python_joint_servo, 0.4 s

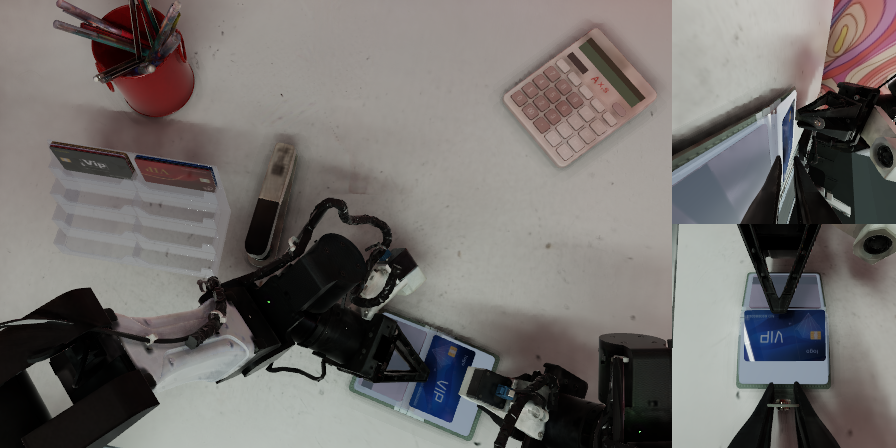R joints 11 73 21 -21 -35 -62, 177 -169 23, 12 61 -78, 98 -21 -1, 21. L joints -46 115 46 25 49 -55, 193 -78 33, -22 -86 -45, -8 -45 89, 11. Camera 158 -5 817, 23 6 -97, 18 -98 -1
right.servo_j([0.195, 1.267, 0.359, -0.370, -0.609, -1.078])
right.gripper.move(0.021)
left.servo_j([-0.806, 2.016, 0.809, 0.433, 0.864, -0.955])
left.gripper.move(0.011)

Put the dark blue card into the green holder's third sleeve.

right.servo_j([0.140, 1.226, 0.371, -0.463, -0.606, -1.144])
right.gripper.move(0.038)
left.servo_j([-0.887, 1.839, 1.044, -0.248, 0.541, -0.808])
left.gripper.move(0.031)
